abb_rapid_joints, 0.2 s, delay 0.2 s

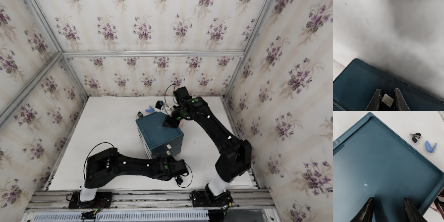R joints 24 95 92 -60 -25 -39, 323 -74 233, 21 56 -80, 94 -34 1, 41. L joints -78 117 76 -31 -37 73, 192 -90 39, 65 -9 -75, -41 79 -45, 15. Camera -140 -69 866, 65 -1 -76, -1 -100 0
T_ROB_R: MoveAbsJ [24.1,94.8,91.7,-59.6,-24.5,-38.9], vmax, fine, tool0;
T_ROB_R: g_MoveTo 40.9;
T_ROB_L: MoveAbsJ [-78.0,117.3,76.2,-31.2,-37.4,72.9], vmax, fine, tool0;
T_ROB_L: g_MoveTo 15.2;

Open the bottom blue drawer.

T_ROB_R: MoveAbsJ [24.1,95.4,91.9,-61.1,-24.2,-39.0], vmax, fine, tool0;
T_ROB_R: g_MoveTo 40.2;
T_ROB_L: MoveAbsJ [-80.0,114.1,75.4,-29.7,-25.0,72.9], vmax, fine, tool0;
T_ROB_L: g_MoveTo 11.4;
